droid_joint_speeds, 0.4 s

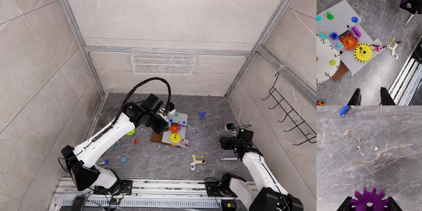R joints -17 54 25 -23 -9 -16, 255 -358 94, 63 -4 -77, 1 -100 5, 46. L joints -42 82 87 -63 17 2, 226 35 280, 19 -56 -80, -79 -58 22, 26. Camera -119 83 849, 65 -1 -76, 1 -100 3

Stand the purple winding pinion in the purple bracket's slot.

[0.33, -0.44, -0.14, 0.00, 0.00, -0.04, 0.63, -0.24, 0.46, 0.62, -0.25, 0.06, -0.15, 0.72]
